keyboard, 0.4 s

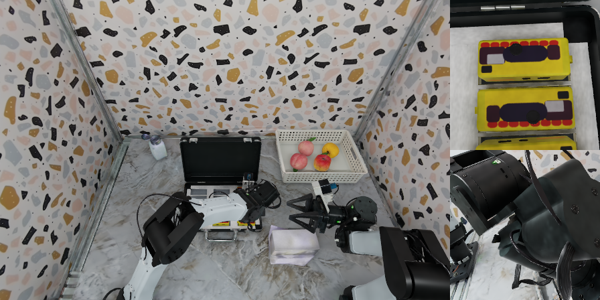R 203 676 369, -99 0 12, 11 35 93, 59. L 77 829 483, -2 79 61, 100 4 -1, 81. Camera 873, 0 74 67, 100 0 0

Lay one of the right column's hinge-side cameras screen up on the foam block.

L> a1 f2
